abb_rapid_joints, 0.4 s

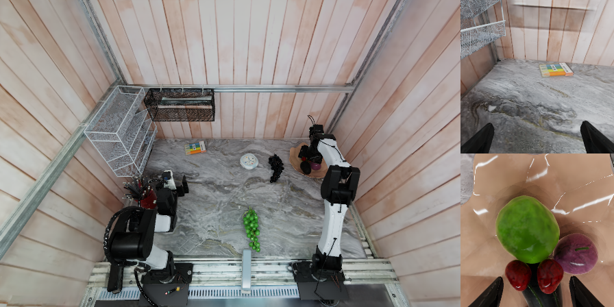R joints -7 133 120 -58 6 17, 521 -386 84, 29 -13 -95, -43 -90 0, 70. L joints 0 88 16 62 -6 -3, 380 321 119, 98 9 -20, 10 -99 4, 94. Camera -118 47 909, 64 0 -77, -1 -100 -1
T_ROB_R: MoveAbsJ [-7.0,133.2,119.9,-58.2,5.7,17.1], vmax, fine, tool0;
T_ROB_R: g_MoveTo 69.7;
T_ROB_L: MoveAbsJ [0.2,88.3,15.7,61.5,-5.6,-3.3], vmax, fine, tool0;
T_ROB_L: g_MoveTo 94.2;

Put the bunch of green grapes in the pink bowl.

T_ROB_R: MoveAbsJ [-7.2,132.4,119.3,-56.2,6.5,17.1], vmax, fine, tool0;
T_ROB_R: g_MoveTo 69.4;
